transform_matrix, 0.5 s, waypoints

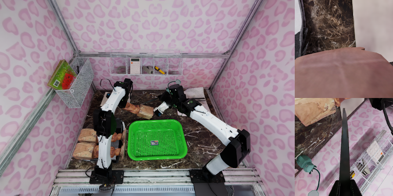R 400 -32 278, 69 48 -54, 15 64 75, 15. L 457 251 142, 21 30 -93, 97 -16 17, 53. Camera -119 52 889, 65 0 -76, -1 -100 -1
right matrix: -0.708 0.148 0.690 0.400 0.600 0.641 0.479 -0.032 -0.372 0.753 -0.543 0.278; gripper: 0.015
left matrix: 0.098 0.973 0.208 0.457 0.941 -0.159 0.299 0.251 0.324 0.166 -0.931 0.142; gripper: 0.053

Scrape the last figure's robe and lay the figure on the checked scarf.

right matrix: -0.682 0.157 0.714 0.392 0.628 0.626 0.462 -0.055 -0.375 0.764 -0.526 0.288; gripper: 0.000
left matrix: 0.096 0.972 0.215 0.457 0.942 -0.158 0.295 0.248 0.321 0.174 -0.931 0.143; gripper: 0.013
